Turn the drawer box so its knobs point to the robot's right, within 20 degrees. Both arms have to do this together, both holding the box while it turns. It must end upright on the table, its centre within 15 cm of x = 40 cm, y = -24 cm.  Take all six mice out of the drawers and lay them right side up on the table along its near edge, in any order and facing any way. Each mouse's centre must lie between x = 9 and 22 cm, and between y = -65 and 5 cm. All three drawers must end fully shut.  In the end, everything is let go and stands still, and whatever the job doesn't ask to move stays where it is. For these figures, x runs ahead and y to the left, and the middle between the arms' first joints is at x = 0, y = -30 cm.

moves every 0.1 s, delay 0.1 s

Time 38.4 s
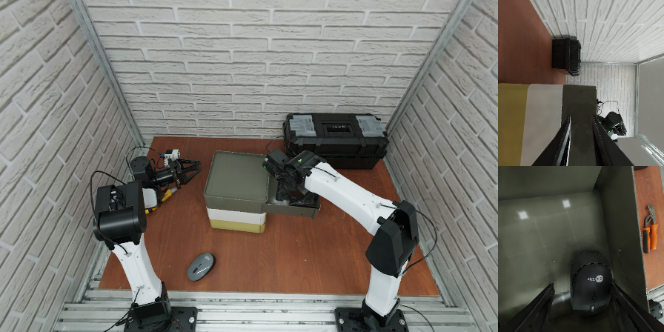C551 R545678361525591532595484472074 L459674393591500541499400503030

R512507507502501500500
R510508505
R507507503
R504504503
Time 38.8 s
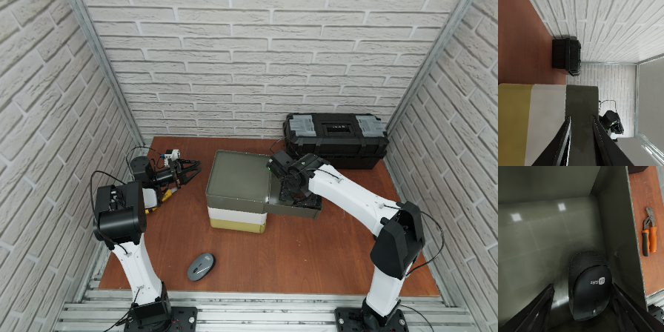C551 R548680362525591533594484471074 L459674393591500541499400503030

R503502503
R503502503
R503502503
R503502503
R501500503
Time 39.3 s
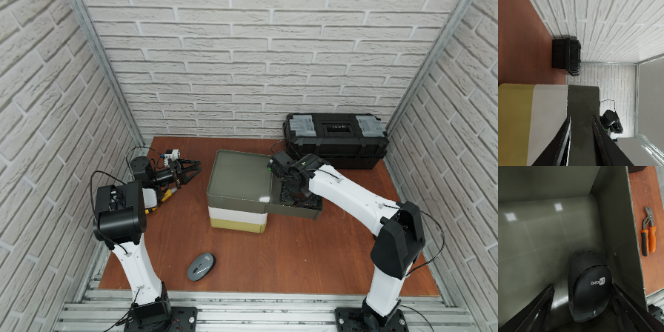C551 R548680362526591533594484471074 L459674393591500541499400503030

R500499503
R499498502
R499499501
hold
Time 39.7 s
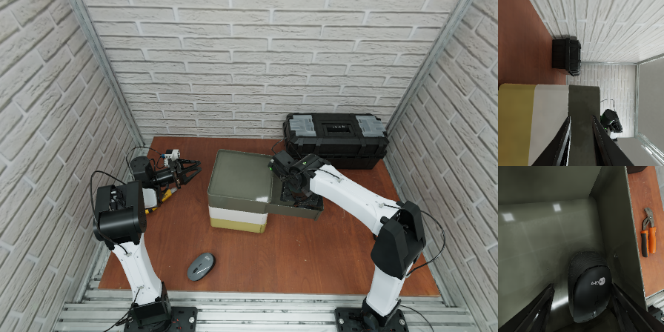C551 R549680363526591533594484471074 L459674393591500541499400503030

hold
hold
hold
hold
R500501499499500500466
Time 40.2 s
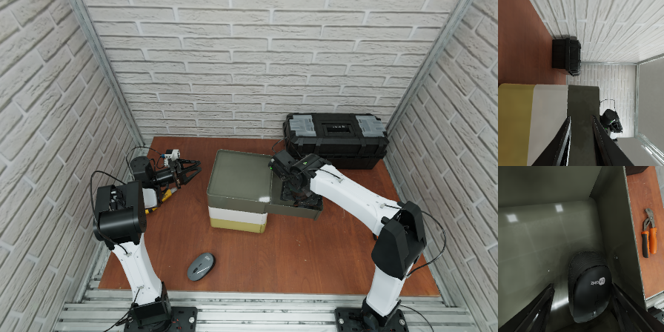C551 R548680363525591534594485471074 L459674393591500541499400503030

R500501499499500500466
R498501499499500500482
R498503498
R498503498
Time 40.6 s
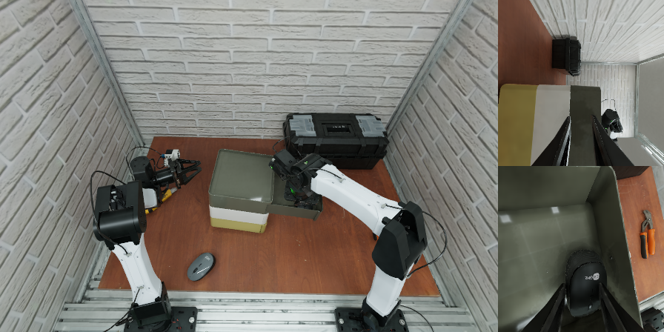C551 R549679364526590535594485470042 L459674393591500541499400503030

R498502498
R498502498
R499502499
R500503499
R500503499
R500503499
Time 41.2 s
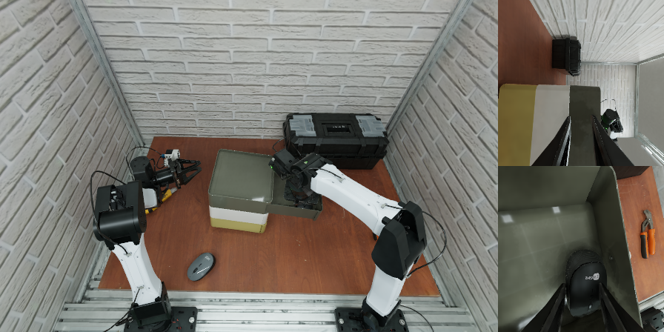C551 R549679364525590534594485470042 L459674393591500541499400503030

R500503499
R500503499
R500502499
R500502499
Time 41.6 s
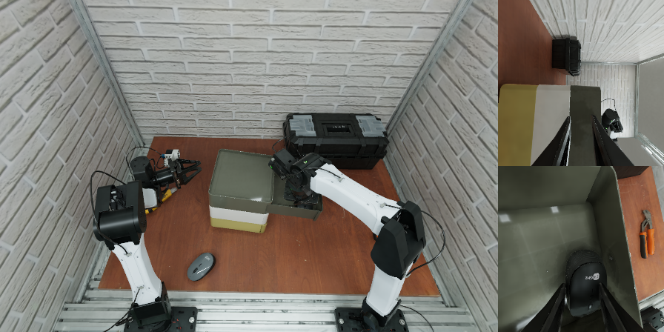C551 R549679364526590534594484470042 L459674393591500541499400503030

R500502499
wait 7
R502496494498501499528
R504490488497502498528
R503475482496502497516
R503461477496501496500
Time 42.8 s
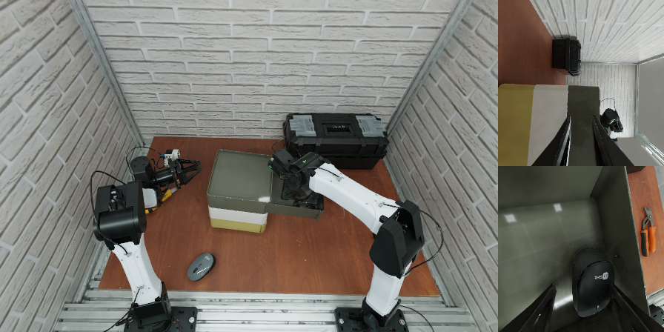C551 R548679362526592531594484469070 L459674393591500541499400503030

R497458485500499498500
R494459493505497500500
R499469497506497499500
R503478499505498498500
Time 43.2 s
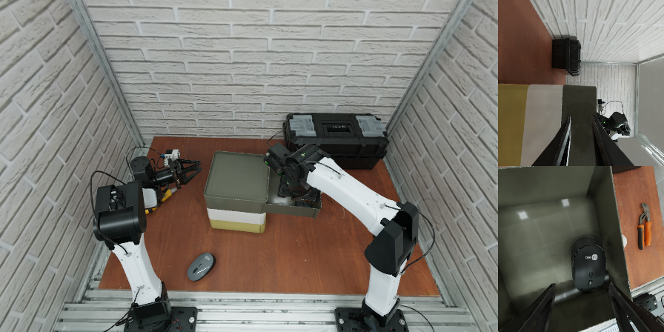C551 R544670360523592530594486470070 L459674393591500541499400503030

R506483499504499497500
R506484500504499497500
R506483501505499498500
R506482501505498498500
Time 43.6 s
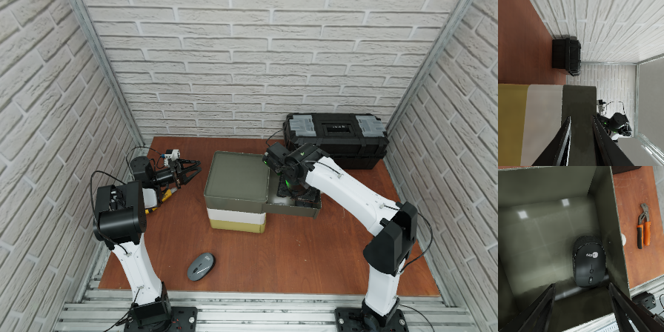C551 R544670359524593529594485470070 L459674393591500541499400503030

R505484501505498498500
R505485501505499498500
R505488501504499499500
R504490500504499500500
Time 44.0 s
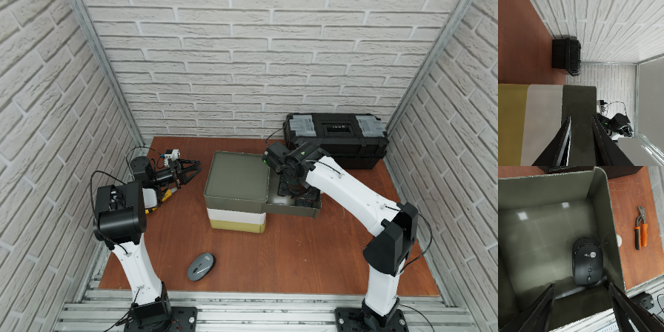C551 R544669359525592531594484470070 L459674393591500541499400503030

R503493500
R502497500
R500503501
R499506501
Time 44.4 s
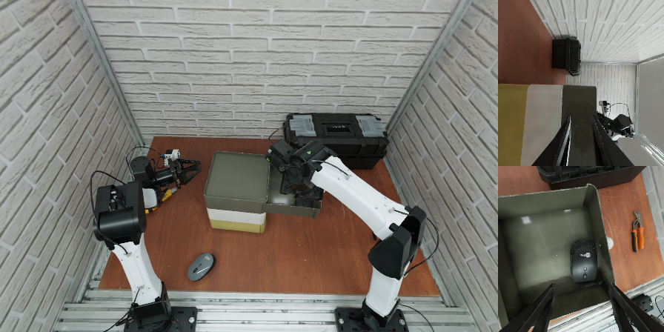C551 R546665359525591535594486470070 L459674393591500541499400503030

R499506500
R499505500
R499505500
R499504501
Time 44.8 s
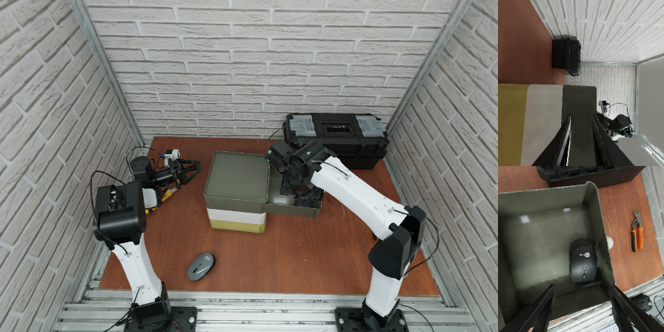C551 R546666359525591534594485470070 L459674393591500541499400503030

R499503501
R499502501
R499502500
R499502500
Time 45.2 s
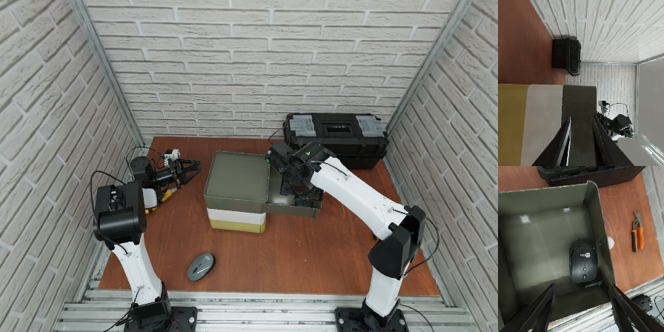C551 R546666359525591534594485470070 L459674393591500541499400503030

R498496503500497500500
R497491505501494501500
R493493524499481498500
R490496542498469495500
R495504538498479496500
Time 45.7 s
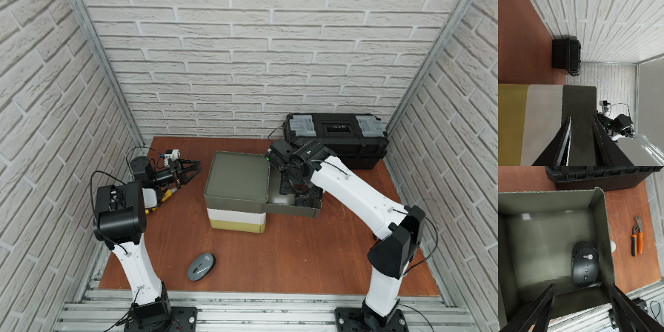C551 R544664364522590537597483484070 L459674393591500541499400503030

R502512524498493498500
R502509508
R499503502
R498502501
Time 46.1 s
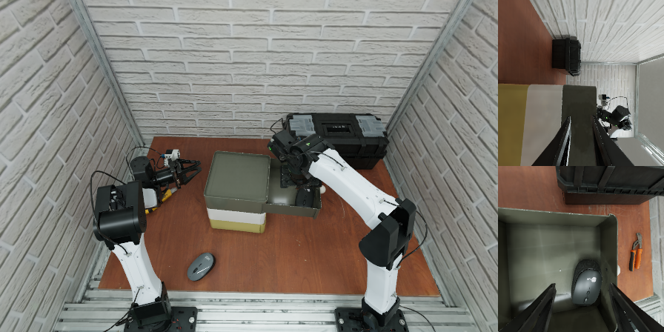C551 R546667370523590537597479490070 L459674393591500541499400503030

R498501501
hold
hold
hold
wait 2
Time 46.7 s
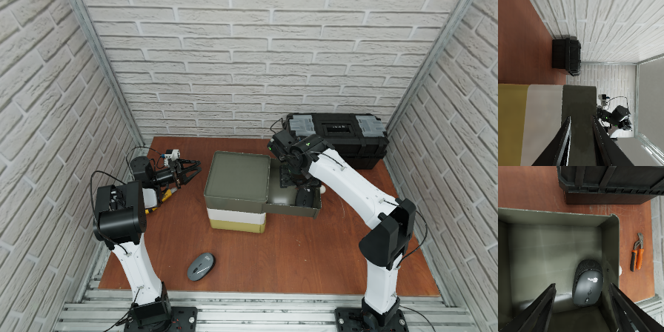C551 R545667370522590537598481490070 L459674393591500541499400503030

hold
hold
hold
R499504506502500501500
R497507512503499502500
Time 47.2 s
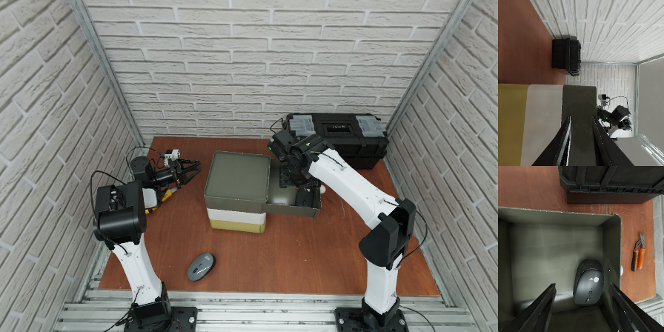C551 R545667370521591537598481490070 L459674393591500541499400503030

R500514516503498502500
R504518519504498502500
R508521518503499502500
R508519516503499502500
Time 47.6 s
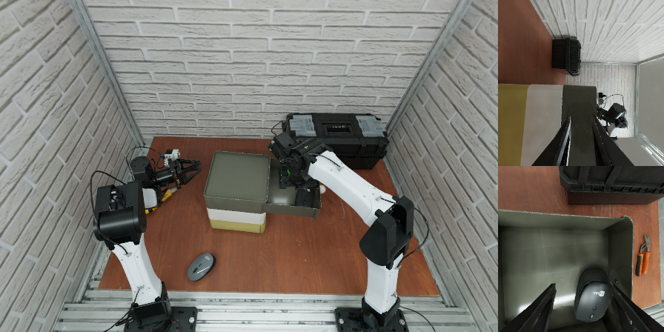C551 R547676374521591536598481491070 L459674393591500541499400503030

R506510512504500502500
R505506508503500502500
R504501501501501501500
R504498496500501500500
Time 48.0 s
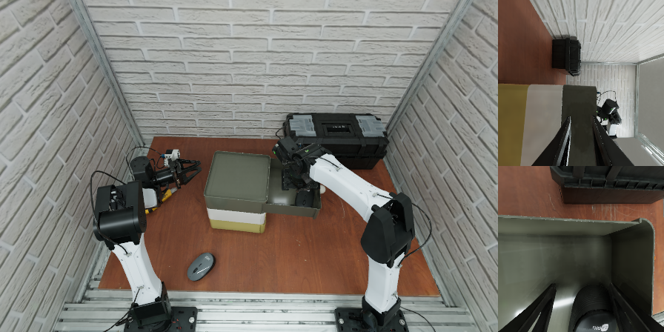C551 R549680377521590537598481490070 L459674393591500541499400503030

R502498493500501501500
R500498492500501502500
R493498490501502507500
R486499489501502512500
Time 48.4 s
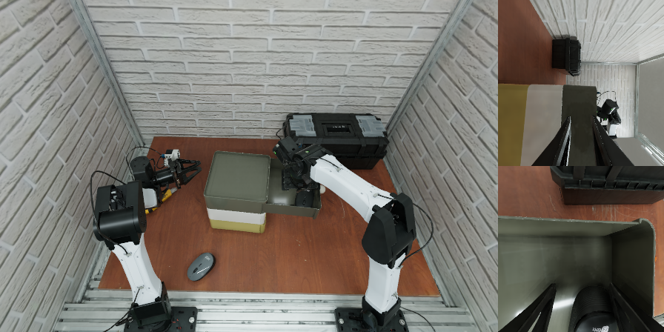C551 R549680377521590538598482489070 L459674393591500541499400503030

R480500490500502515500
R473500492500501517500
R478501491498500510500
R486501489497500504500
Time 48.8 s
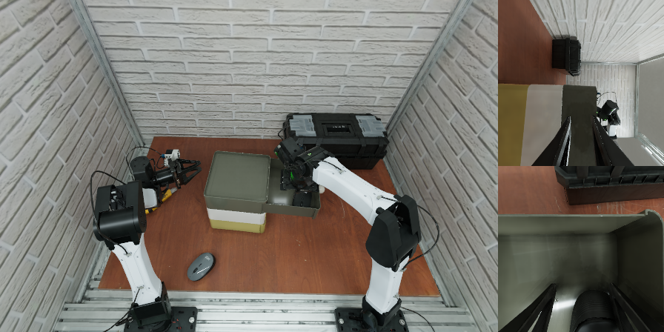C551 R545681376512591539599492487070 L459674393591500541499400503030

R491499490
R496498493498500500500
R499494491
R500491487497501499500
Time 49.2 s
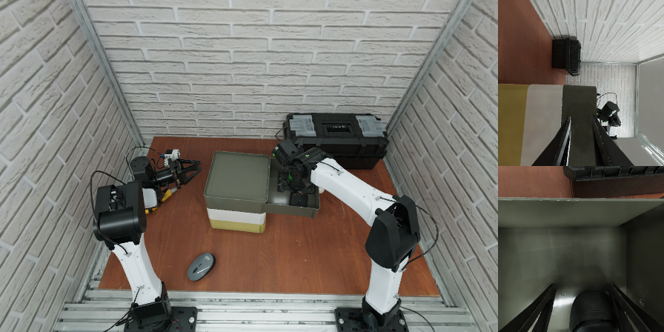C551 R543681374511592538599493488070 L459674393591500541499400503030

R503478472493503498500
R505466459490505498500
R505457449489508500500
R507455441488511501500
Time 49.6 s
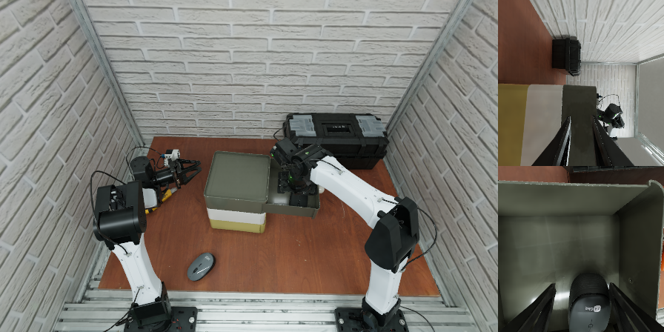C551 R543675367513594531599491486070 L459674393591500541499400503030

R504469462493507501500
R501482486500502502500
R502490498
R501493500
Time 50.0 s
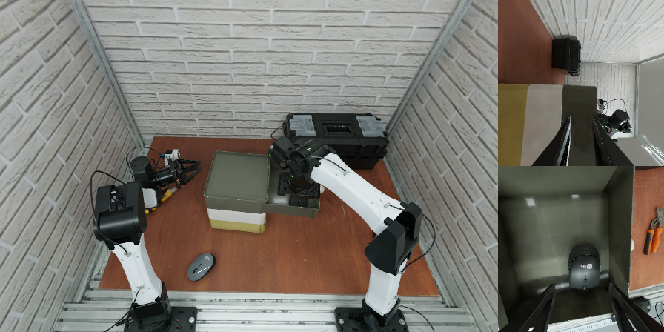C551 R542670360514596526598490483070 L459674393591500541499400503030

R502492499
R502492498
R503492498
R503492497
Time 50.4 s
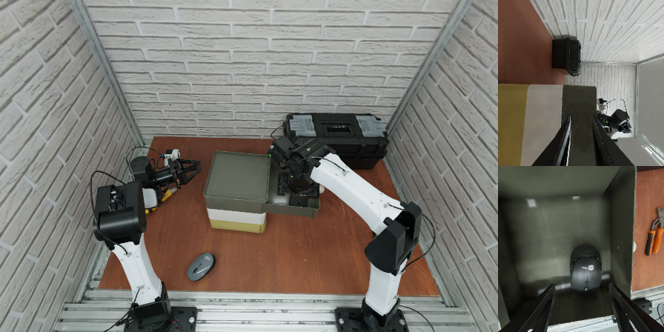C551 R542670361513596526598491483070 L459674393591500541499400503030

R503492498
R503493498
R502495499
hold
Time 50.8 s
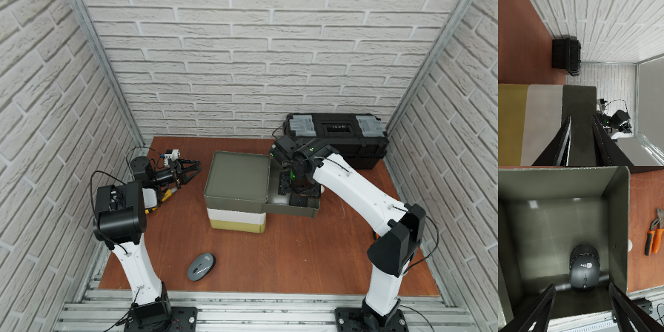C551 R542668360512595528598493483070 L459674393591500541499400503030

hold
hold
hold
R498505505501502500511
R496509509502503501511
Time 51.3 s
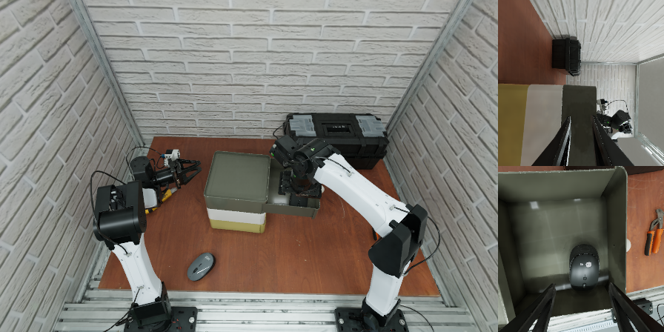C551 R542668360512595528598493483075 L459674393591500541499400503030

R497518514503502501506
R498525517503501502500
R499528516
R500525517503500502500
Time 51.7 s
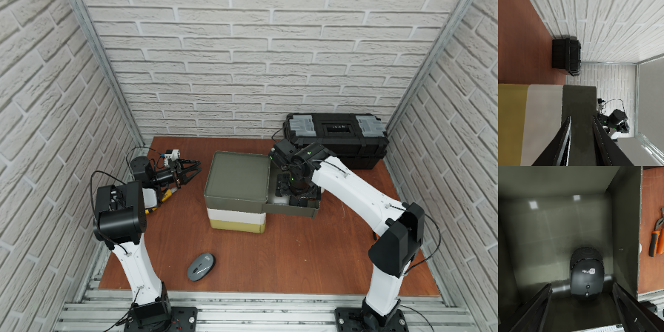C551 R543675362513595527598492481081 L459674393591500541499400503030

R501518511502500501500
R503514505500501499500
R502508502
R502505502
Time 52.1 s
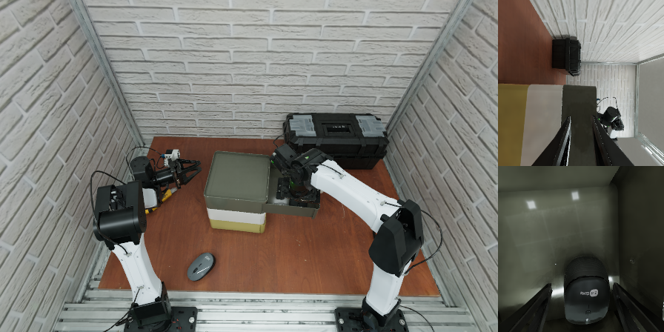C551 R544680363514595527598491481081 L459674393591500541499400503030

R501503503
R501502503
R500501503
R500501503
R500501503
